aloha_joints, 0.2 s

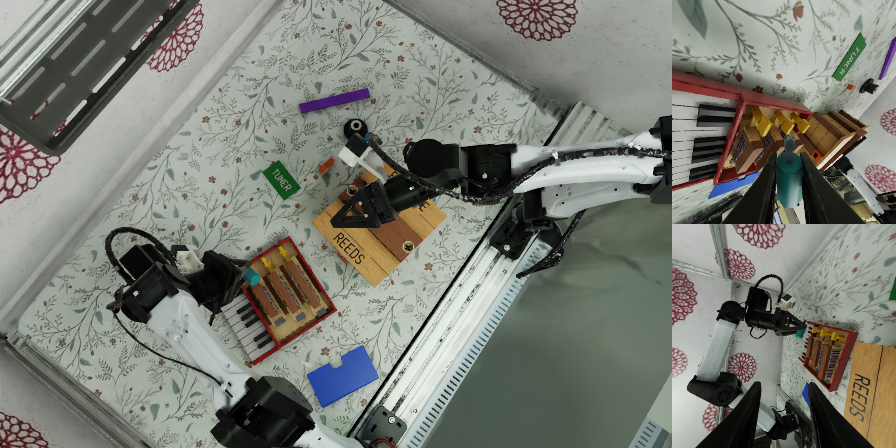R joints 34 74 49 2 -21 68, 299 -23 247, 52 78 -34, 3 -41 -91, 47. L joints -8 135 120 -84 34 -14, 409 152 107, -19 -54 -82, 19 -84 51, 23. Camera 219 106 985, 11 -15 -98, -81 -59 0
[-0.138, 2.353, 2.102, -1.466, 0.600, -0.242, 0.25, 0.597, 1.289, 0.848, 0.043, -0.361, 1.191, 0.50]

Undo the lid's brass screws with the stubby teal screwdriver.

[-0.180, 2.208, 1.951, -1.337, 0.744, -0.574, 0.14, 0.720, 1.414, 1.075, -0.284, -0.087, 1.103, 0.46]
